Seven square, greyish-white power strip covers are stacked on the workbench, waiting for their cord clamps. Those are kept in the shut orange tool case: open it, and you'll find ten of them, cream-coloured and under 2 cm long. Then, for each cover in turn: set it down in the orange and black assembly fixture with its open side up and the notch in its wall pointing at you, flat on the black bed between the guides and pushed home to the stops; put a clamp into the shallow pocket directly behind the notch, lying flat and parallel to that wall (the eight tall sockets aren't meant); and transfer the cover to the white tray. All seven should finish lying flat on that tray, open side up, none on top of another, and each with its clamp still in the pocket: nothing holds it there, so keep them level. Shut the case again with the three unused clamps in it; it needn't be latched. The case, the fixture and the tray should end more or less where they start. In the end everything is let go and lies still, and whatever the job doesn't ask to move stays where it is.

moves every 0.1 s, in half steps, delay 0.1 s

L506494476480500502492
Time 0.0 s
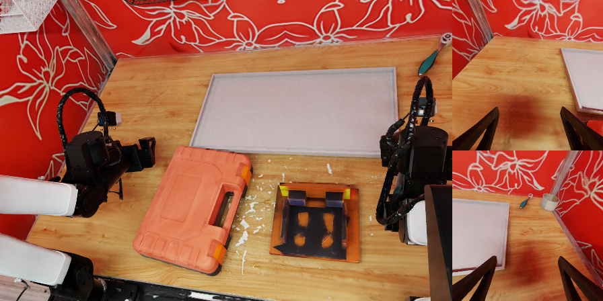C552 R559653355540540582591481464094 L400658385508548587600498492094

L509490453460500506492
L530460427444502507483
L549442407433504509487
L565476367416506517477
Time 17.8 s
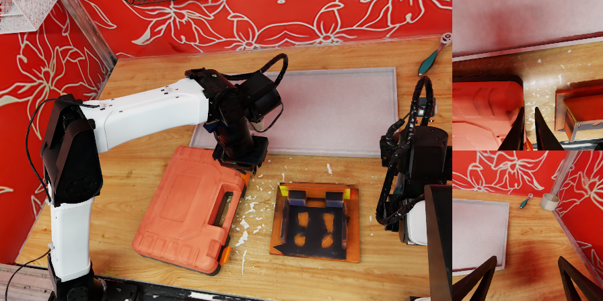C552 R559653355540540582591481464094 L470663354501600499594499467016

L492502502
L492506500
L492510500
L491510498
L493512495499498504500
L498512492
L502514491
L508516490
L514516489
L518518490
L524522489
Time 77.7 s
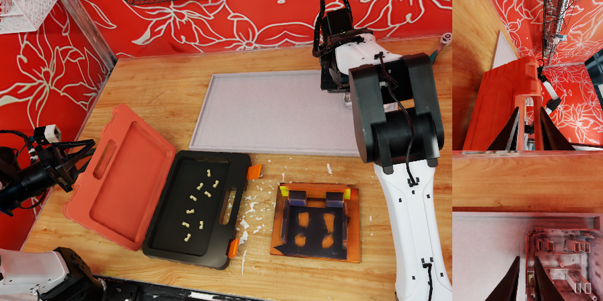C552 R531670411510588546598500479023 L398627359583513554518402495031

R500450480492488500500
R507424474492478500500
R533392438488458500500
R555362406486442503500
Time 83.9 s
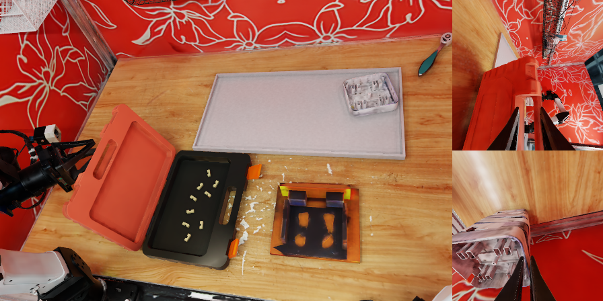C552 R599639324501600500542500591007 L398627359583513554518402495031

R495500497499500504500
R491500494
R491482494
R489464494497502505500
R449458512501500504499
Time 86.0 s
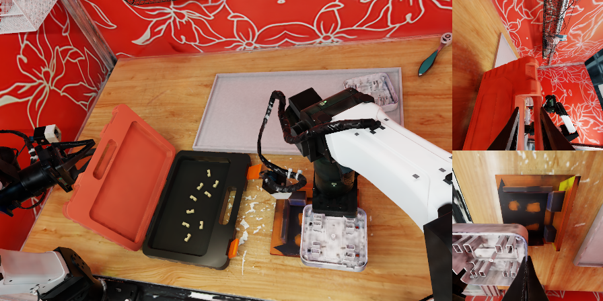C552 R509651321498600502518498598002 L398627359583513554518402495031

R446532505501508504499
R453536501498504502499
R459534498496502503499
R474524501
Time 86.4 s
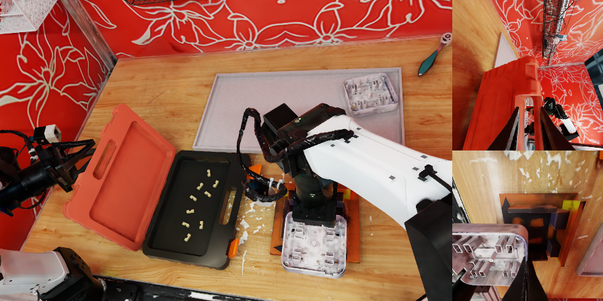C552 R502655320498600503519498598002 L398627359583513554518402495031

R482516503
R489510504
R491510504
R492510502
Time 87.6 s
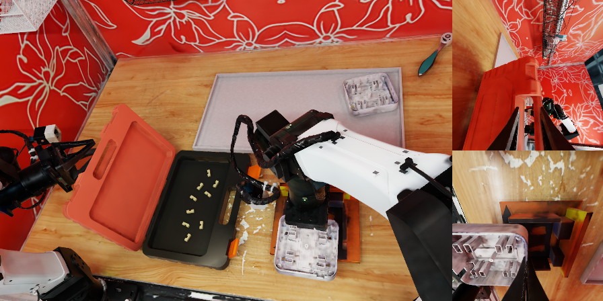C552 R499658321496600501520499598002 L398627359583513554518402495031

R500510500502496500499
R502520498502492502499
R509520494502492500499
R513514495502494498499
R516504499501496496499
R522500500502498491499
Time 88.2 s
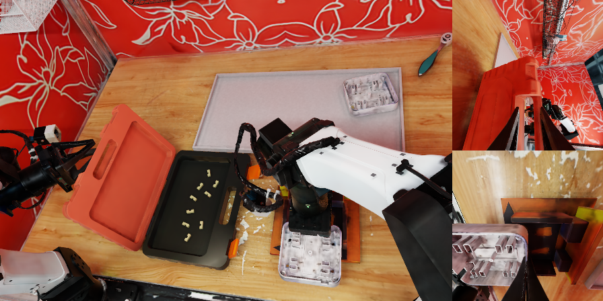C552 R500661319497600500518501598002 L398627359583513554518402495031

R521500502503498493499
R517500503503498493499
R515500503505500493499
R513500506505500493499
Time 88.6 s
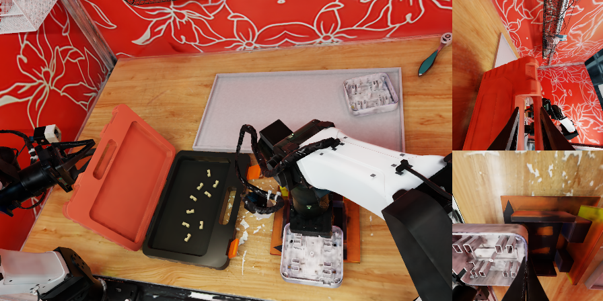C552 R500661319498600500518500598002 L398627359583513554518402495031

R514502507504500491499
R512506510504500491499
R510512508505500493499
R506516509503500493499
R504518509
R500520512501498496499
R503516524
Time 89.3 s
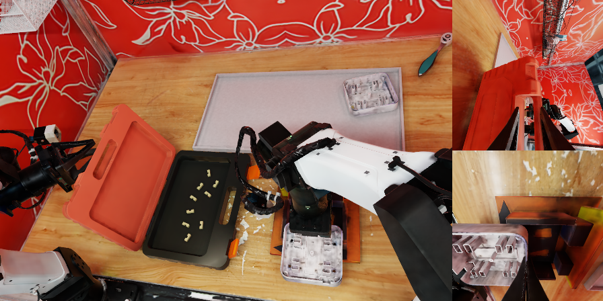C552 R500663320499600500518500598002 L398627359583513554518402495031

R507514533
R512510549502498498499
R512502563
R510496573508496498499
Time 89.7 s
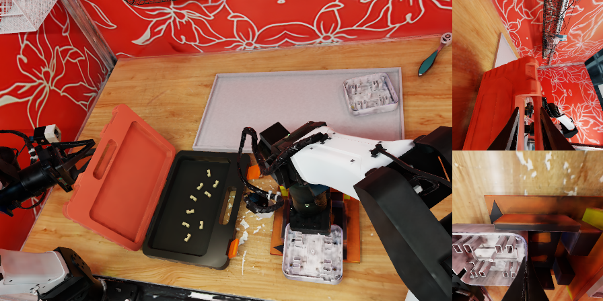C552 R501667323501600498518502598002 L398627359583513554518402495031

R512494571510496498499
R512496559507496496499
R510496553510498498499
R507498535508498498499
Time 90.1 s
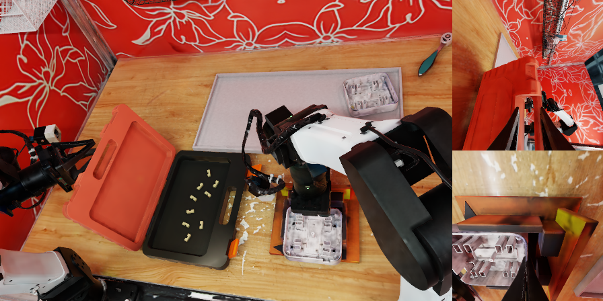C552 R502667331501600499518501598002 L398627359583513554518402495031

R504498522504498499499
R505498515
R504500511
R504500511
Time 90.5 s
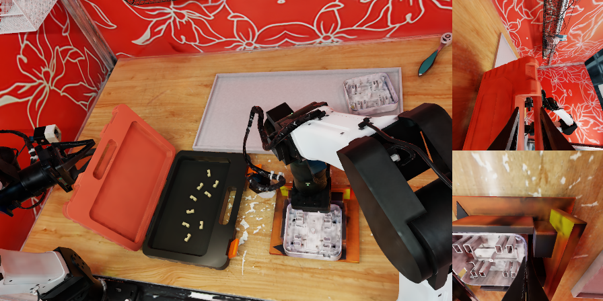C552 R502668332501600500518500598002 L398627359583513554518402495031

R504498511
R504500511
R504500509
R504500509
R506500509
R506500509
R505498507
R503498505
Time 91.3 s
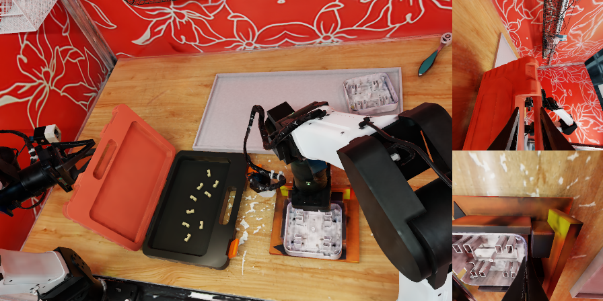C552 R503668333501600501518499598002 L398627359583513554518402495031

R503498504
R501498504
hold
hold
hold
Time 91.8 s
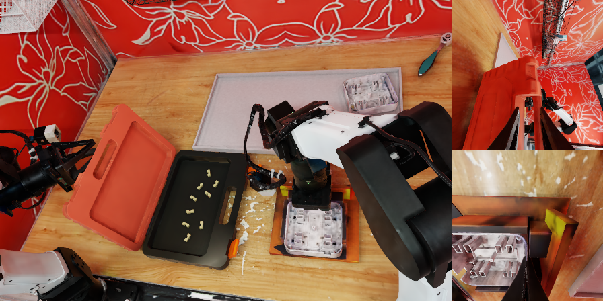C552 R503668334501600501517499598002 L398627359583513554518402495031

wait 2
R500502500
R500506500
R500506498498500500514
R499506494498502500513
R500502488498502500518
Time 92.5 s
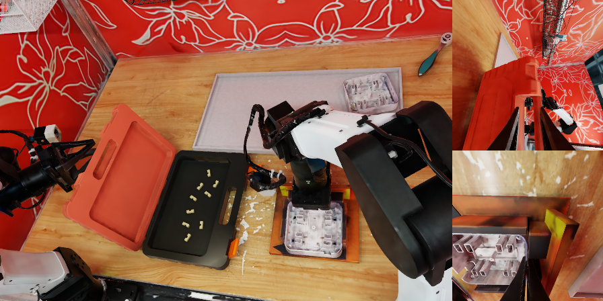C552 R503668334502600501517499599009 L398627359583513554518402495031

R500502482496500499508
R502496481
R504490479
R504476479494502499500
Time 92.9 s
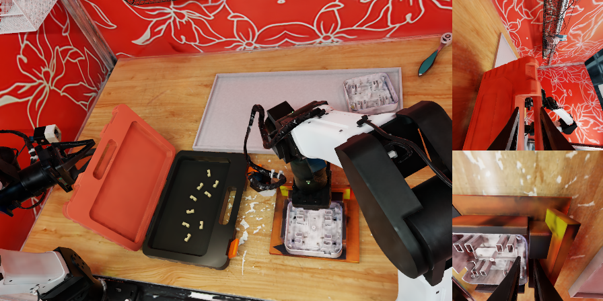C552 R503668333502600500517499599021 L398627359583513554518402495031

R502464479494502499500
R485440487497502505500
R470422492500502510500
R414426501504500520500
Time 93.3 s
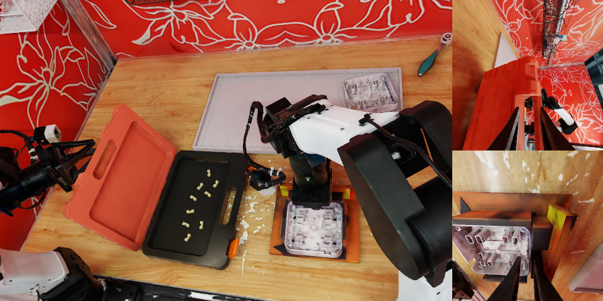C552 R503664333503600498517501598021 L398627359583513554518402495031

R367438506505496527500
R328466506502492530500
R315494504496492529500
R315514504493492528500
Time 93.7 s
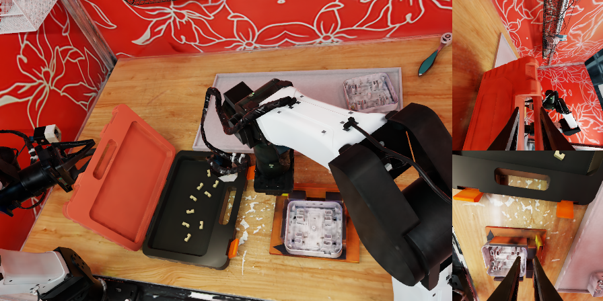C552 R482654337491599505511496599021 L398627359583513554518402495031

R315514504494494530500
R323512511498494531500
R331512513500494533500
R353528511500494529500
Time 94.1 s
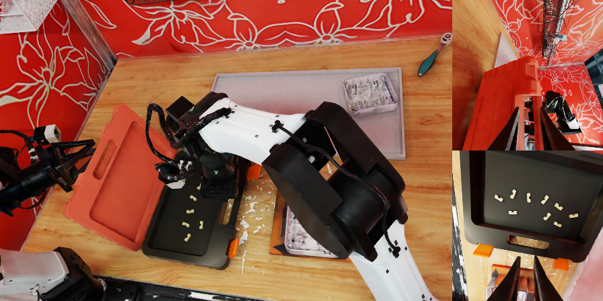C552 R454657339479598502504499600021 L398627359583513554518402495031

R371540507499494525500
R403542503498496519500
R425536501497496515500
R451516498498498513500
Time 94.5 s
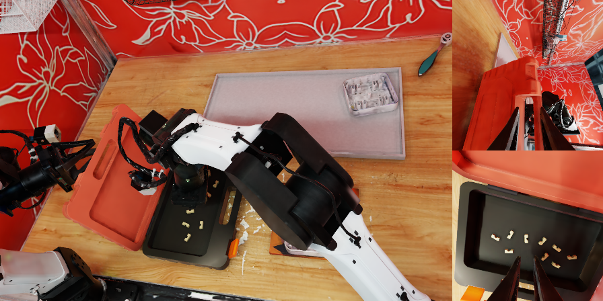C552 R437664340472596501500499600021 L398627359583513554518402495031

R465502499500498510500
R475496495500500508500
R476496494498500509500
R480498492498500509500
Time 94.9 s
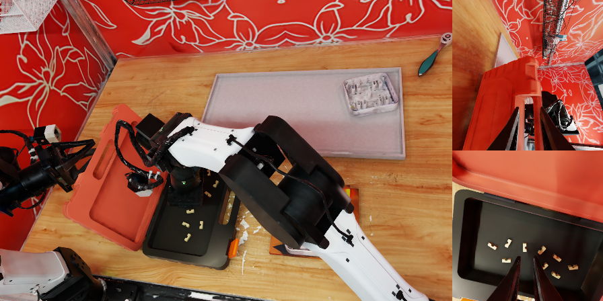C552 R435665341470595501500499600021 L398627359583513554518402495031

R480500492497500507500
R484500493
R489502494
R496502499
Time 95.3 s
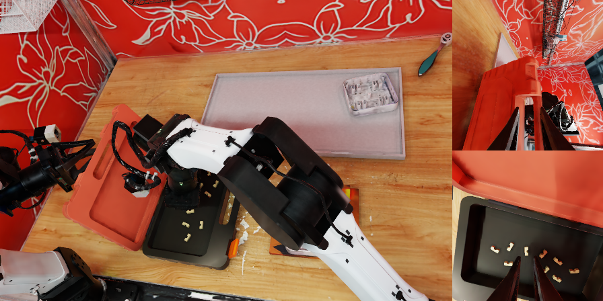C552 R433665340468595500500500600021 L398627359583513554518402495031

hold
hold
hold
hold
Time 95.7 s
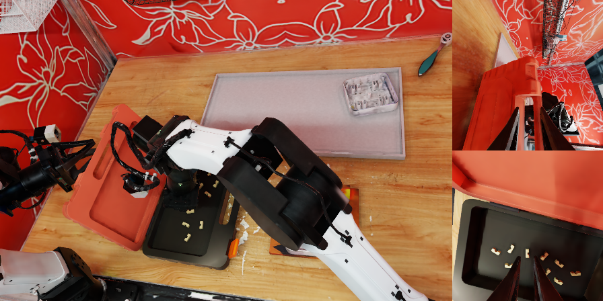C552 R432665340467594500500500600021 L398627359583513554518402495031

R502516502502498502500
R503532504505494503500
R506544501
R510546498500496500500
R510536498500498498500
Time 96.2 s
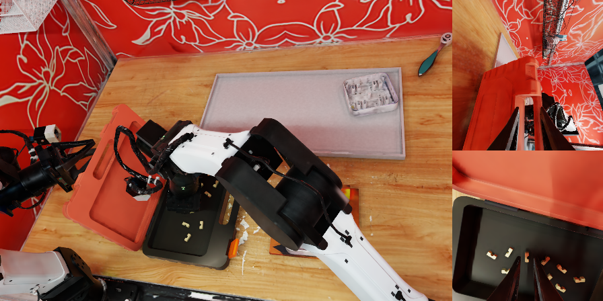C552 R432669340466594500499499600021 L398627359583513554518402495031

R509530496
R511522494
R511518496
R512512498
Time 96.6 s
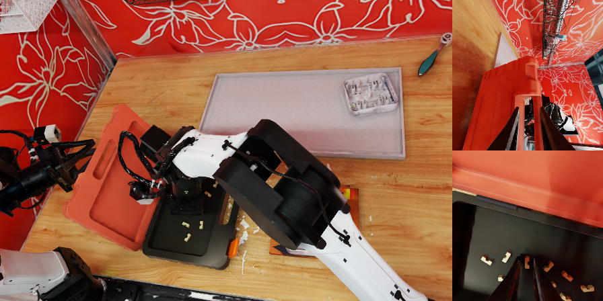C552 R432672340466594500499499600021 L398627359583513554518402495031

R511512496
R511512496
R511512496
R509506496
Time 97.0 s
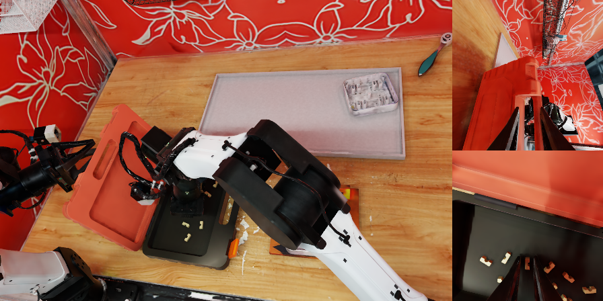C552 R432673339466594500499499600021 L398627359583513554518402495031

R507504496
R507504496
R512500498
R518496497
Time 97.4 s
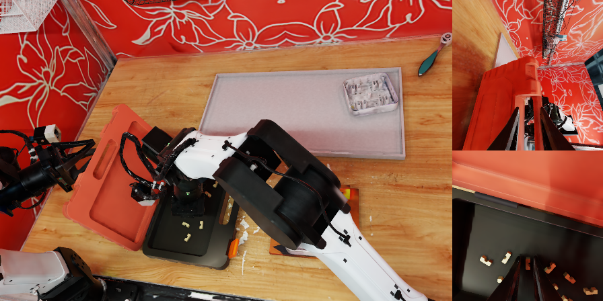C552 R432673339465594500498499600021 L398627359583513554518402495031

R516498497499500496495
R516500497499500496495
R516502499499500494490
R516502499499502494492
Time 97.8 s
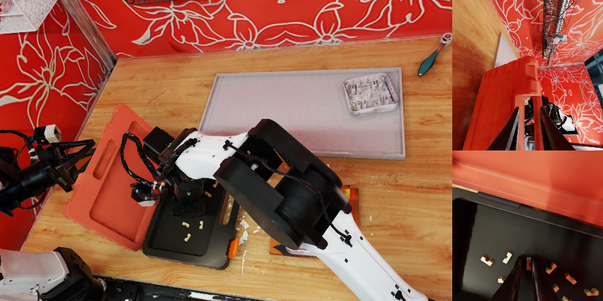C552 R432673339464593499497499600016 L398627359583513554518402495031

R516502499499502494487
R516504501499502494491
R520504500498502492500
R522506498498502490500
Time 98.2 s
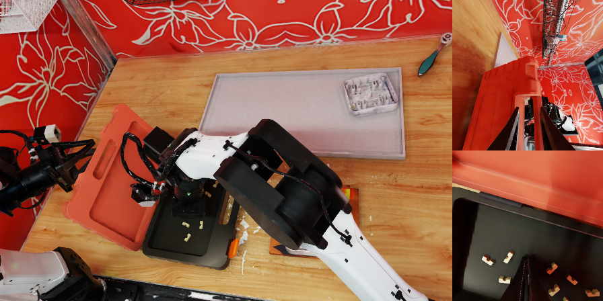C552 R432673339464593499496500600005 L398627359583513554518402495031

R529484492498504490500
R537462491496506491496
R560428482498508492497
R577396477502510498496
R605392463507512503496
R620400458510514508496
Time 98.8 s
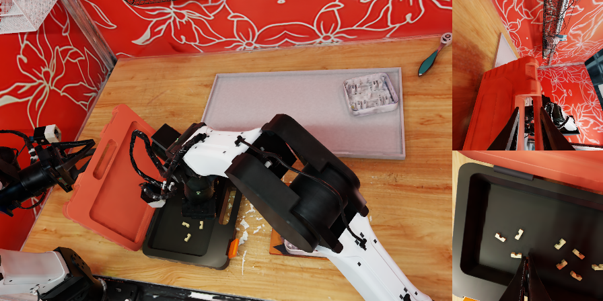C552 R442668335469595497499503600005 L398627359583513554518402495031

R642432443507514507496
R646456443507512505496
R645470441507510505496
R643470441507510505496
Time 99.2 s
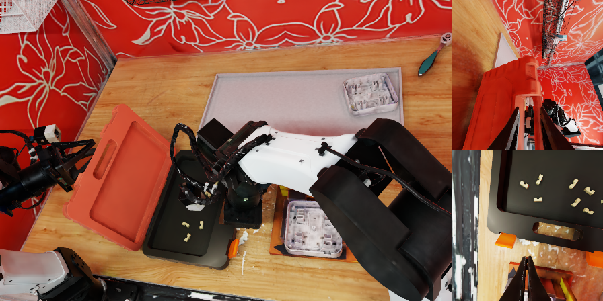C552 R469660323470595499508504600005 L398627359583513554518402495031

R622474449507508507496
R605478455505506507496
R584492459503502505496
R572504461501500504496
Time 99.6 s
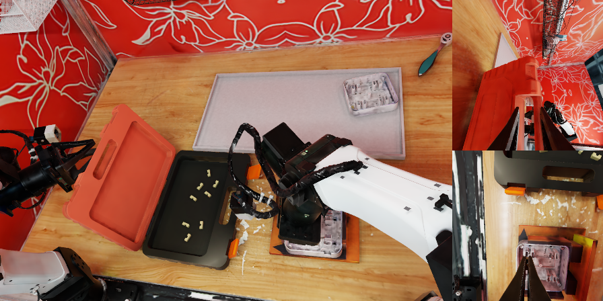C552 R491658315469595504516501599005 L398627359583513554518402495031

R561510468503500505496
R554510475505500505496
R535508483503500505496
R516508489503500504496
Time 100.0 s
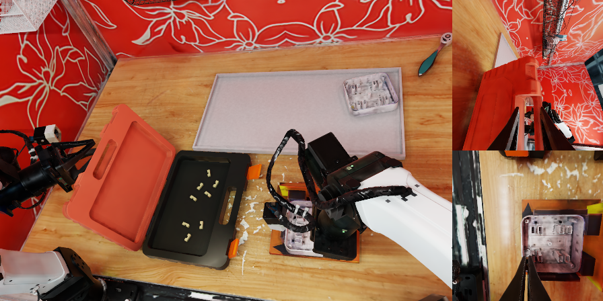C552 R503661310469595506520500598005 L398627359583513554518402495031

R501502494
R496494499
R493486507505500505496
R491486508505500505496
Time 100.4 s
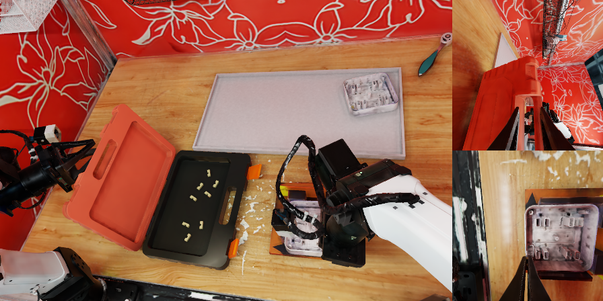C552 R505664308470595504520502598005 L398627359583513554518402495031

R491486508505500505496
R491486508505500505496
R493486507505500505496
R493488507503500505496
R495492507
R497494507
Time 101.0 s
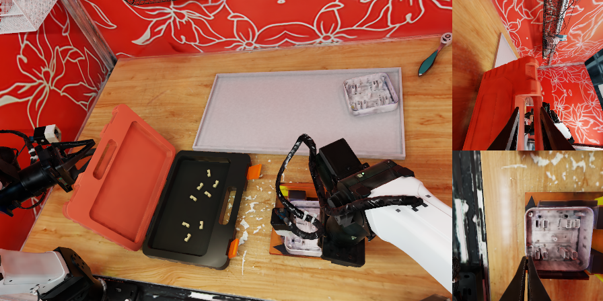C552 R504663308468595506519501598005 L398627359583513554518402495031

R497494505
R499496504
hold
hold
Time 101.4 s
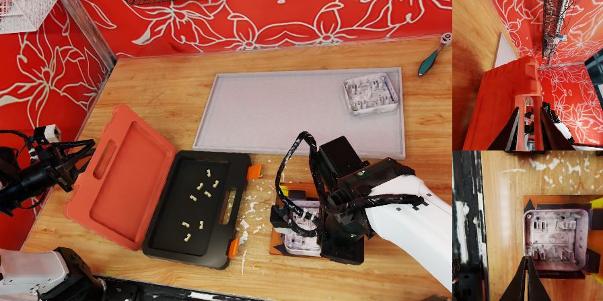C552 R504662309467594506520500598005 L398627359583513554518402495031

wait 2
R502504500
R502508500
R502512500
R502516500
R502518498
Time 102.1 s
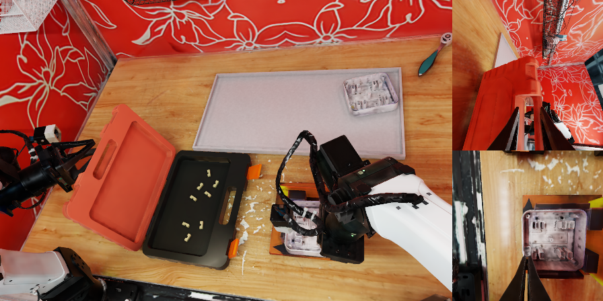C552 R504662309467594507520500598005 L398627359583513554518402495031

R501518494
R502518491
R502516489
R502514489
